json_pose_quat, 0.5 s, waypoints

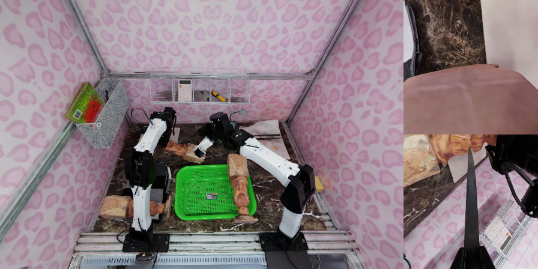R 415 54 274, 63 55 -54, 8 65 76, 15. L 461 276 141, 20 30 -93, 97 -18 15, 53. Camera -119 52 889, 65 0 -76, -1 -100 -1
{"right": {"position": [0.415, 0.054, 0.274], "rotation": [0.289, 0.177, 0.861, 0.379], "gripper": 0.015}, "left": {"position": [0.461, 0.276, 0.141], "rotation": [0.050, -0.747, -0.639, -0.178], "gripper": 0.053}}

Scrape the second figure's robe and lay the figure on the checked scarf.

{"right": {"position": [0.418, 0.065, 0.271], "rotation": [0.293, 0.169, 0.862, 0.378], "gripper": 0.000}, "left": {"position": [0.463, 0.277, 0.143], "rotation": [0.042, -0.744, -0.641, -0.186], "gripper": 0.013}}
